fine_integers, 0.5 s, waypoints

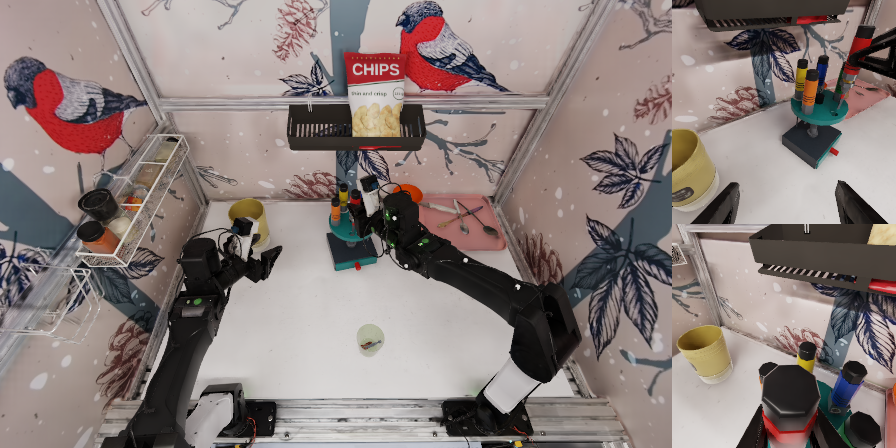R 437 5 298, 82 52 -25, 54 -84 1, 26. L 328 226 272, 80 -53 -26, -55 -83 0, 64. Camera -131 57 885, 65 0 -76, 0 -100 0
43722,516,29807,-21497,-6390,-16776,2555,32830,22640,27235,21530,-6476,16478,6417

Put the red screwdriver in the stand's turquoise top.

44396,877,25684,-21775,-6245,-16709,0,32885,22670,27247,21483,-6432,16460,6542
